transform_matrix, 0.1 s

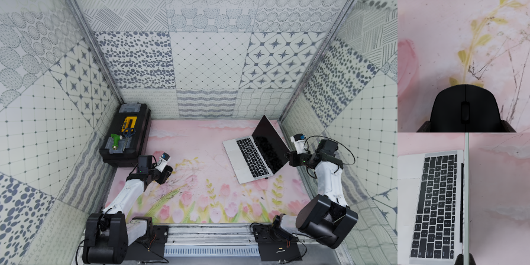R 323 -398 185, 66 25 -71, 23 -96 -13, 3. L 287 241 73, 52 -36 -78, -57 -82 0, 56. Camera -105 61 907, 63 -1 -78, -1 -100 0
right matrix: 0.718 0.230 0.657 0.323 0.078 -0.964 0.253 -0.398 0.692 -0.130 -0.710 0.185; gripper: 0.003
left matrix: 0.638 -0.566 0.523 0.287 -0.440 -0.824 -0.355 0.241 0.632 -0.004 -0.775 0.073; gripper: 0.056

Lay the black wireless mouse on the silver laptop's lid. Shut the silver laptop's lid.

right matrix: 0.655 0.364 0.662 0.319 0.206 -0.929 0.306 -0.386 0.727 -0.064 -0.684 0.183; gripper: 0.000
left matrix: 0.639 -0.567 0.521 0.287 -0.440 -0.824 -0.356 0.241 0.631 -0.002 -0.776 0.073; gripper: 0.015
